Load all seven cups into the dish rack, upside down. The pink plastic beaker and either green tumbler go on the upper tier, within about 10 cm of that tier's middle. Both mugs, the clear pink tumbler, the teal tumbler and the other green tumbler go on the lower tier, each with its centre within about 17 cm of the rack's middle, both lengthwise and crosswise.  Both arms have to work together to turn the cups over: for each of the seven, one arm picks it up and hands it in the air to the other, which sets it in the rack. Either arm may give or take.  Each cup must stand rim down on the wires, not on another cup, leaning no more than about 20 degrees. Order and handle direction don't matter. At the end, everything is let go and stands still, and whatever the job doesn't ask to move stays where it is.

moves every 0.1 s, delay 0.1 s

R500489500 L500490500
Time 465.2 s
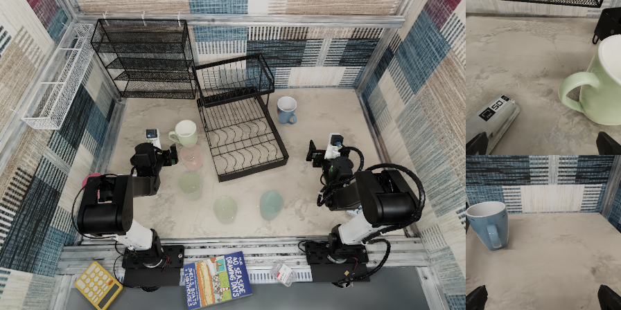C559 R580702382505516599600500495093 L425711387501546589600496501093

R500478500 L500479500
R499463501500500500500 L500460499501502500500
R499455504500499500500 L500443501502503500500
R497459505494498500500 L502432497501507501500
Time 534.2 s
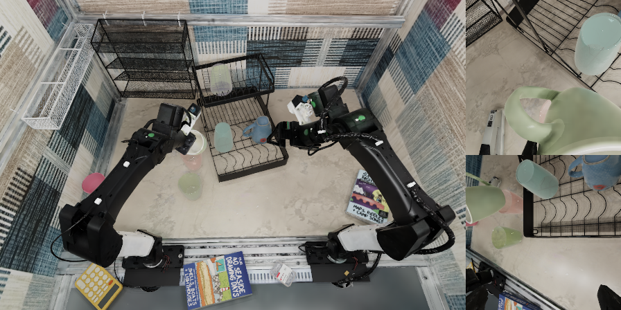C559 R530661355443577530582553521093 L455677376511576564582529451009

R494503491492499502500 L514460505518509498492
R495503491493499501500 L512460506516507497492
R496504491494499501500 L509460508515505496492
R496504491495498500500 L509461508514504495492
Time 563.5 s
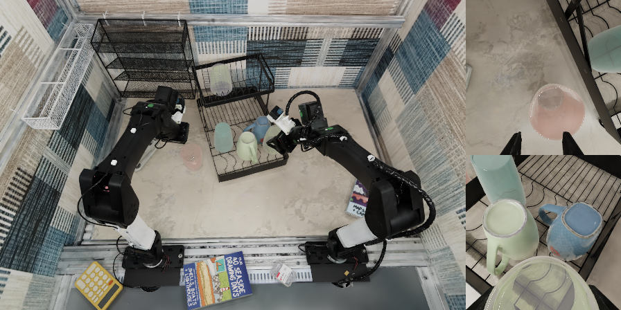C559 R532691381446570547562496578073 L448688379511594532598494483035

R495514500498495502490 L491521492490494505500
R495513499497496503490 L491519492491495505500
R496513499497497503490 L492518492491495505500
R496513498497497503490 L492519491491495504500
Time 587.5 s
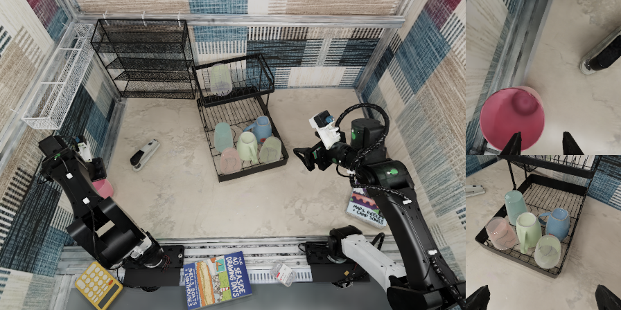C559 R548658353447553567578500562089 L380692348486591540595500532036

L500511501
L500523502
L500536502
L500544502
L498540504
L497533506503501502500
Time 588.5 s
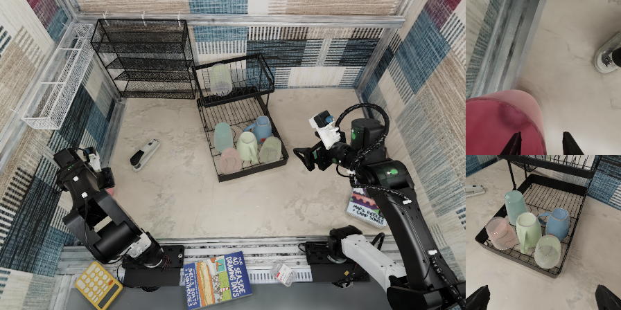C559 R548658353447553567578500562089 L380709348487591539594499533036

L501508502501501500464
L501507501501501500464
L502507500500501499485
L503507499500501499494
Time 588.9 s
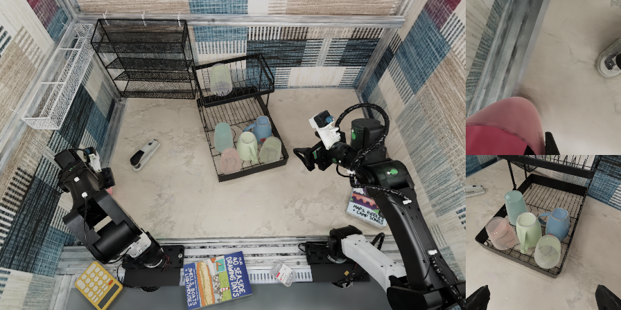C559 R548658353447553567578500562089 L379709348486590541594500533007

L504507500500501499494
L504507499500501499494
R491501499498503506500 L505496499
R482501497496505511500 L508484498500501497494
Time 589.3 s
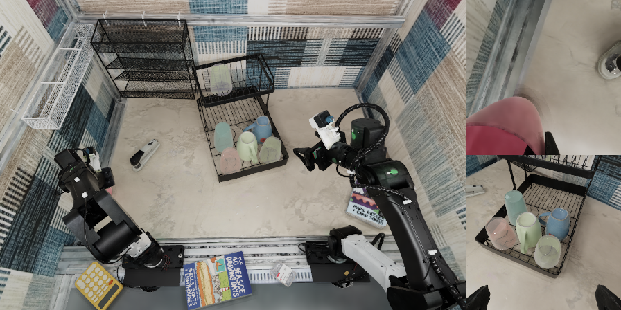C559 R548658353448553567579500562089 L379709349485590542594501533007

R480501496494507516500 L516472499501500495494
R485498497494510519500 L523460502502500493494
R492495501495511518500 L522456505505500494494
R492493501496510517500 L530459506507499492494
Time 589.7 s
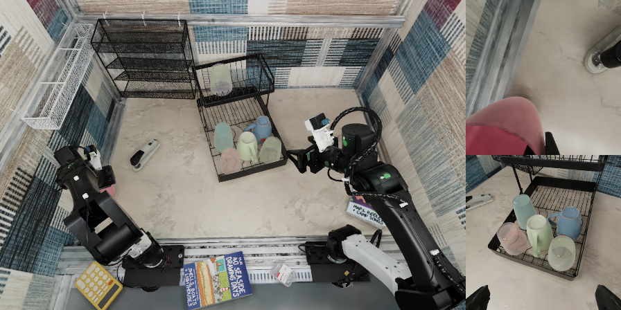C559 R543660351445550567581515556089 L383703349490590541595496532007

R491493501496509517500 L538468504508499488494
R490494500496508518500 L547472505508499485494
R493495500497507514500 L534476504507498488494
R493494500497507514500 L535476505508498488494
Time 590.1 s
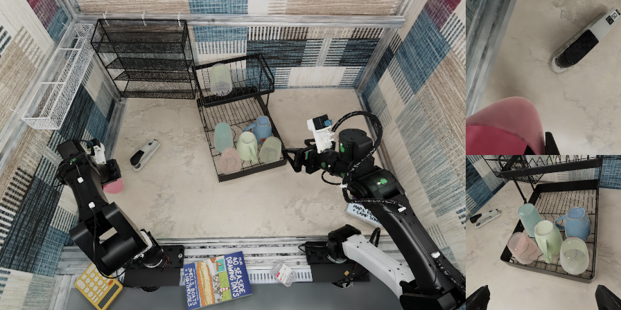C559 R540660351443546568582528550089 L393697350499589546594485532007

R491493499497507516500 L537476506508498487494
R489495498497507517500 L544473508510499485494
R488495498496508518500 L548473507510499483494
R487493499496509519500 L548474505510498482494
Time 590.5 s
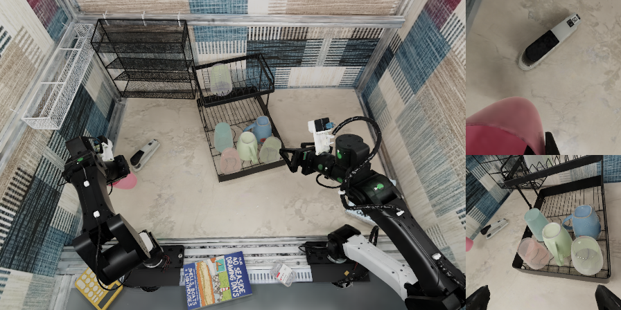C559 R538661349441542569580541544089 L404693352510585551591471531007

R488492500496509519500 L548476504509498482494
R488493500496510520500 L548478503508499481494
R489492500496510520500 L547477503508499480494
R488492500496510520500 L545477504508499481494
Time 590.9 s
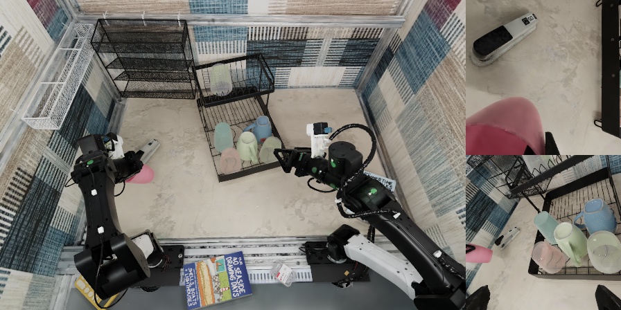C559 R532662348439536571574557535089 L420687354525578557583453528007

R489490500495510520500 L545474504508500481494
R489490500495511520500 L545472505509500481494
R490490500495510520500 L543471505509500481494
R490492500495510520500 L543470505509500480494
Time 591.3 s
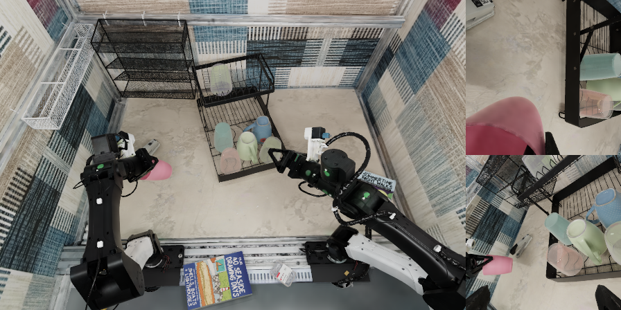C559 R527661346439530573565571526089 L434682354539569560574437524007

R491492501495511520500 L542469505508499480494
R491492500495510520500 L541468505508499480494
R491491500494510520500 L541467505509500480494
R491492500493510521500 L540465505509500479494
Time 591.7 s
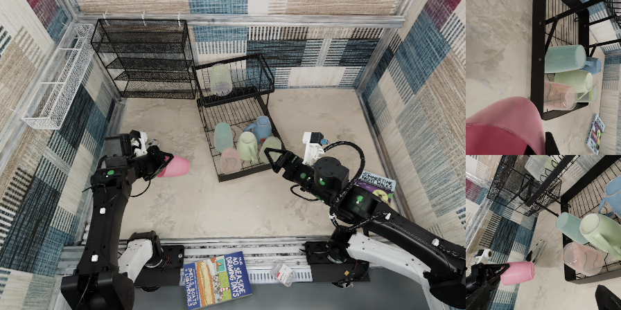C559 R524660345439524576554582518089 L448676355552559562562424520007

R491493500493510519500 L536466506509499480494
R492494500492510520500 L536463506509499479494
R492493500492510521500 L537462506509499478494
R494494501493509519500 L529465507509499481494
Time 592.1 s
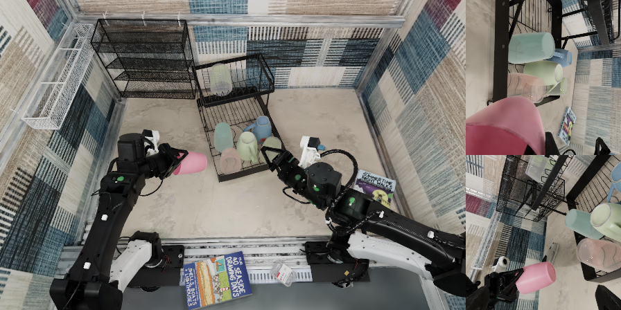C559 R520660344441520578542590509089 L459672355562548562549415517007

R494494501492509520500 L529463508510498479494
R494494501491510521500 L530460508510498477494
R495495500493508518500 L526463506510498480494
R496495501493508517500 L527458507510498481494
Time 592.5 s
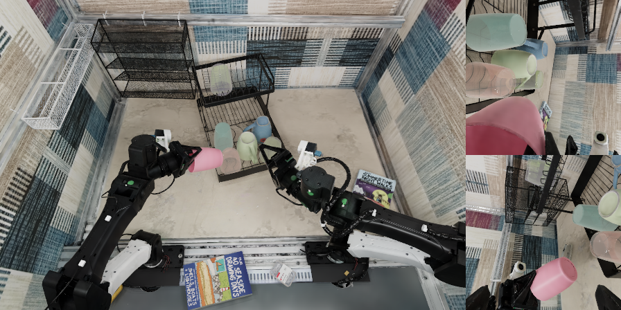C559 R516659343443516581524597497089 L472667355572533561531406515007

R497496503493508517500 L529456509510497482494
R496495503493508517500 L533457509510498482494
R497496502494506513500 L522464508508496485494
R497496504495505511500 L515465509508495488494
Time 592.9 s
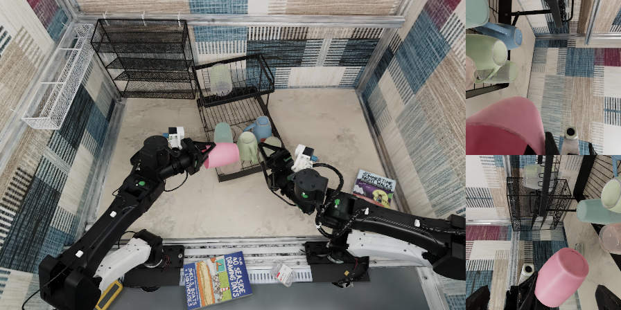C559 R515659344446515583512599490089 L482661355577523560519403512007

R497495505496504510500 L512466508508495491494
R495494506497503510500 L515468507507496493494
R496493506497503509500 L513467506507496493494
R497491506498503508500 L509462506508496493494
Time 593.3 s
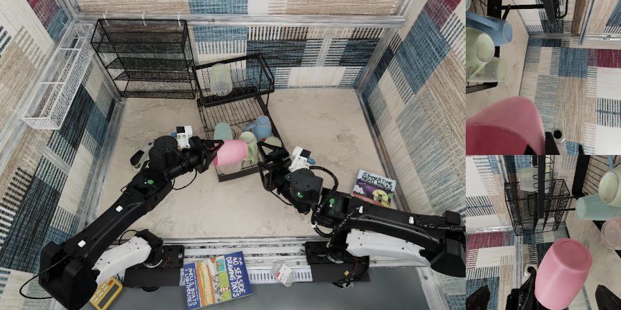C559 R513660345448515584505599485089 L487660356577520560515402513007

R498490505499503507500 L506461506509496493494
R498489506499503507500 L505462506509497493494
R499488506500503507500 L506465505508497493494
R499487506500503507500 L506466504508498494494
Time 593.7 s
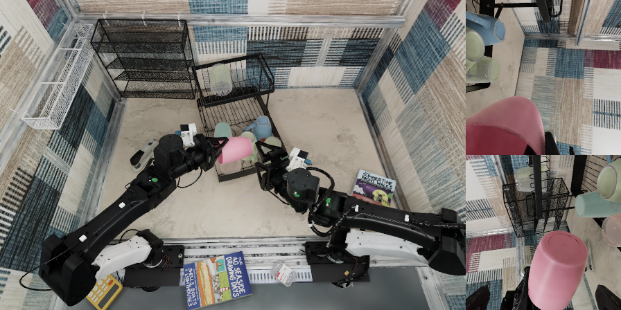C559 R512661346448516584501598482089 L490658357577518562513402512007

R499487506500503507500 L506465503508498494494
R499487505500502506500 L503465503508498494494
R500488504501502505500 L501467503508498494494
R500488503501502504500 L499469502508498494494
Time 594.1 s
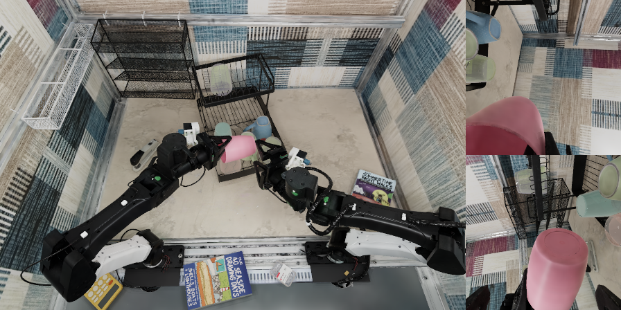C559 R512661347449515585498598481089 L493656357577517562512402512007

R500488502501501503500 L499471502508498495494
R500489502501501503500 L499471502507498495494
R501491501 L499471501507498495494
R501495501 L499474501507498495494
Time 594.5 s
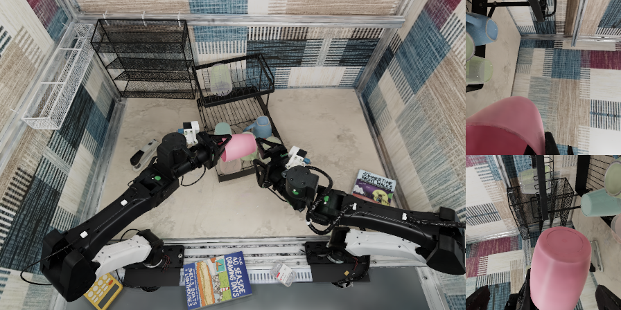C559 R512659348449513585495598482089 L493654358576515563511401511007

R501498501 L499482500505499496494
L498491499503499498494
L499495499
L499496499
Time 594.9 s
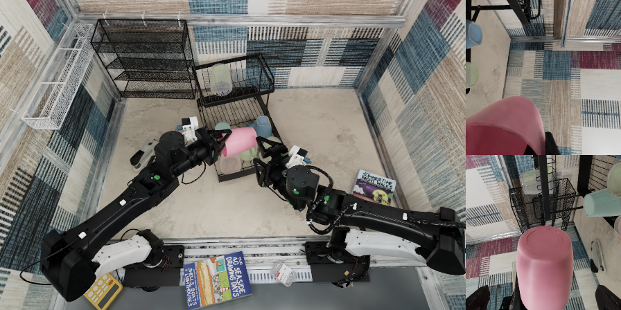C559 R512658348449513585494598482089 L493650358576510564508400506007

L500498499
hold
hold
hold
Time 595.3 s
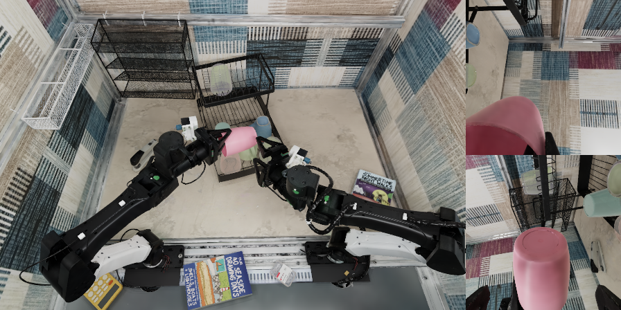C559 R512658348449513585494598482089 L493649358576509565507400505007

hold
R497501512501496499500
R494502524501492498500
R486504531501491498500
R476505527501488497500
R471503517502488498500
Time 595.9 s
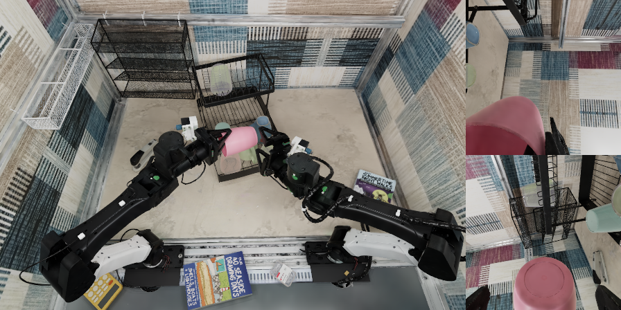C559 R513659358451514586495598481089 L493649358576509565507400505007

R474500512502490500500
R480497506503493501500
R486496504502495501500
R490497502502496500500
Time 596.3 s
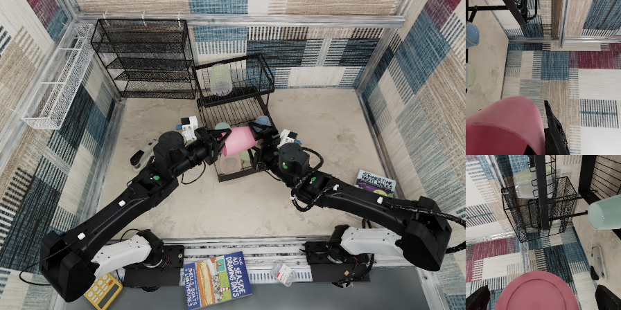C559 R507661363445514582497598480089 L493649358576509565507400505007

R493498501502497500500
R495500500502497499460
R495502499501497499460
R496502499501497498460
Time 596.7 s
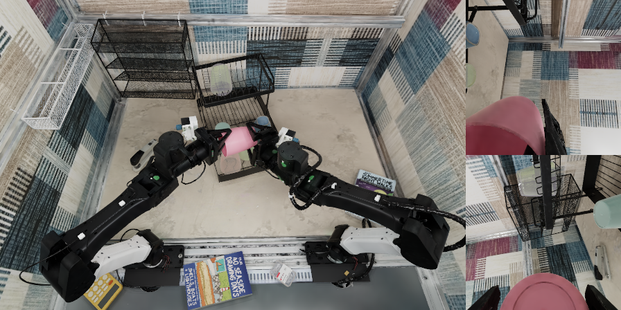C559 R506660364444513582496598482069 L493648358576509565507400505007

R496502499501498499460 L500502500
R496502498501498499460 L499502500
R497502498501498499460 L499502500
R498502499 L500502500499501500530
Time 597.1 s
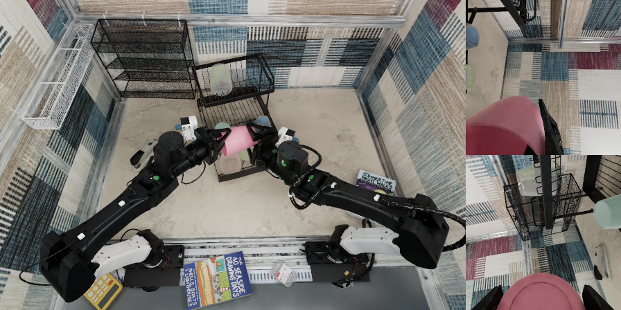C559 R506660364444513582496598482067 L492648358575508565507400505007

R499502499 L500503500499501500530
R499502499 L500503500499501500522
L500503500
L500503500
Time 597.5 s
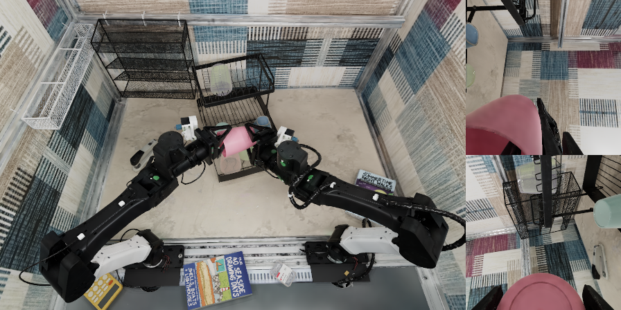C559 R505660364443513581498598483067 L493648358576508564507400505035

L500503500
R506501501 L486501495
R510502503 L472500490
R512502503 L469500488
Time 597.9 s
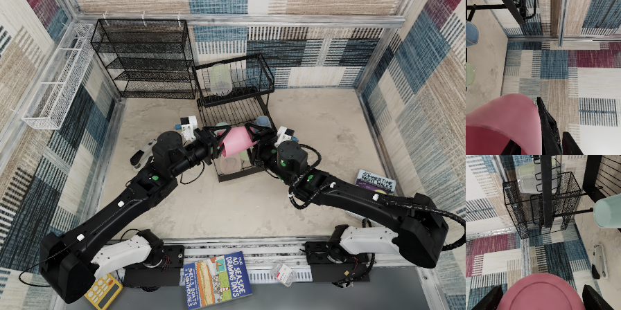C559 R505661364442513580498598482067 L489646357576507565506400504035

R515499505504502495490 L471507485501502506500
R517498506508504489490 L475514487502504512500
R515495508512506484490 L480521491503505518500
R513494509514507481490 L487521492505506521500
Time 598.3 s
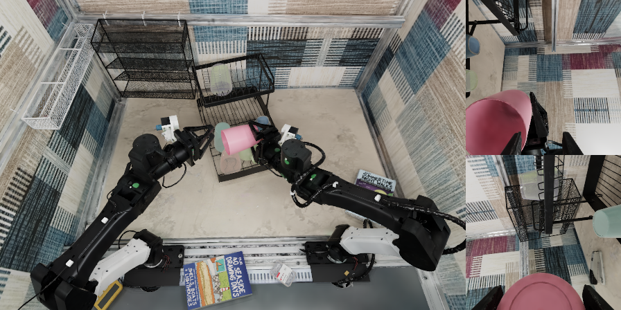C559 R508660366444512582502599487067 L479644355575506566509400500035

R511491511515509480490 L493518493507508522500
R510487514516510479490 L494512494509508522500
R509482519516511479490 L493509496511507522540
R507476522516511480490 L494510497511507523540
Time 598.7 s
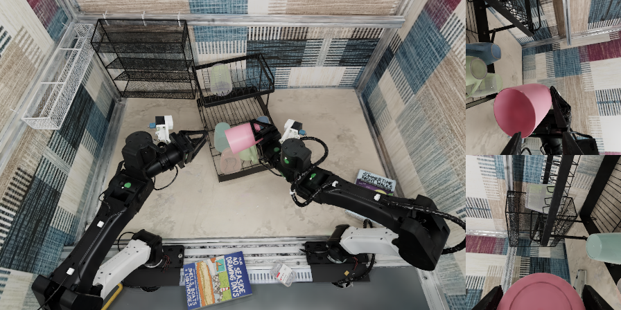C559 R511660369453512587525597500067 L475647353576517563529405491054

R507471525516512480490 L494512499511507523539
R507469527516513480490 L493514500511506523519
R507468531515513479490 L492514500510506522510
R508468534514513478490 L492513500510506522500
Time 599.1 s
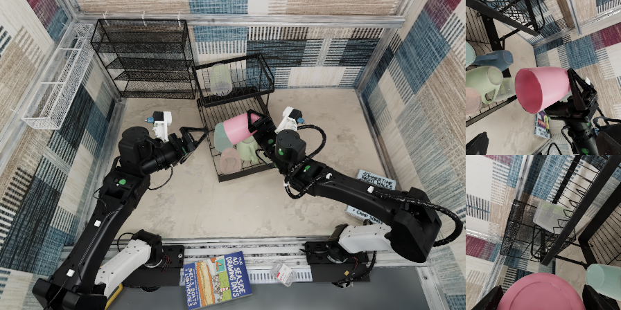C559 R511652377462507592544589511067 L472649353575525562546414479092

R508467537513513478490 L492512501511506522500
R508468538511513477490 L493511501511506522500
R506479527507510482490 L495510500508505517500
R506483528505509482490 L494509501507504516500
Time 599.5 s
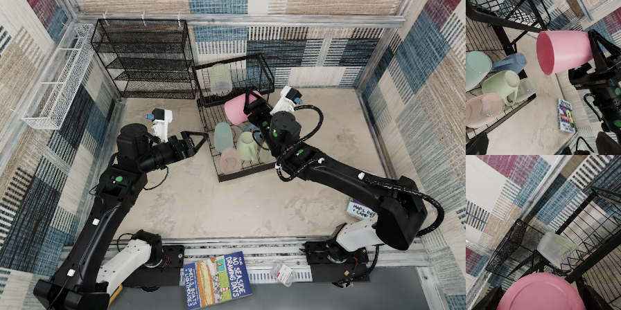C559 R512641388473500596561578517067 L470650353573532561559426468092

R505486531503509480490 L492510501508504517500
R504489529502508482490 L493508502507503515500
R504489533501508481490 L493509502507503515500
R504491535500508479490 L492509502507503516500
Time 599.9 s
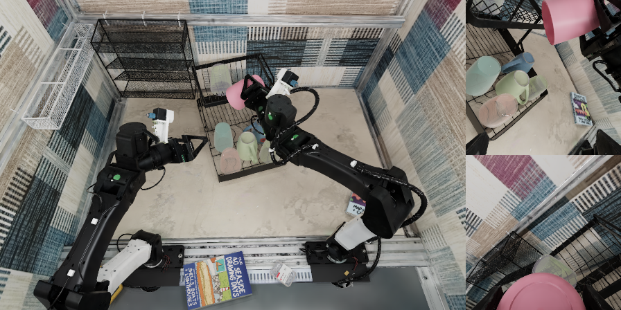C559 R512636397480499598573567515067 L469652352571536560566436460092

R502493532499507482490 L492508503507502515500
R503496535498507480490 L491507503507502516500
R503499537496507478490 L491508503508502517500
R502499533496506481490 L491508503507502515500
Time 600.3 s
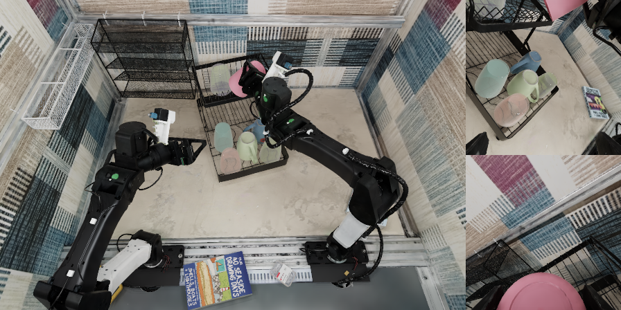C559 R512632407485500599583555512067 L467652352568540561571447455092

R502503536495505479490 L491508503507502516500
R502507537494505477490 L490508503508502517500
R501508532494504480490 L492506502507502515500
R500513534492503478490 L491507502507503517500
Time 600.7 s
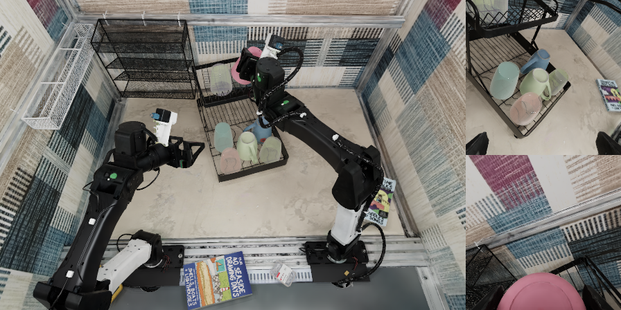C559 R512629419490503599591540508067 L465653352565544562576460449092

R499518536490501476490 L490508502508503518500
R499514528491501481490 L492506502507502515500
R499525526489499480490 L490508502507502516500
R498532524487498479490 L489507502507503517500
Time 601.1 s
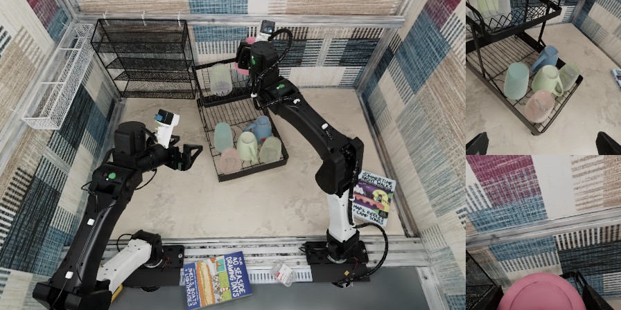C559 R513631430494510599598522503067 L463655352560548564579476444092

R497528522489498482490 L490506501507502515500
R496533517490497485490 L489505501506502512500
R498535511490497488490 L489505501505501510500
R499531509492498491490 L488506500504501509500
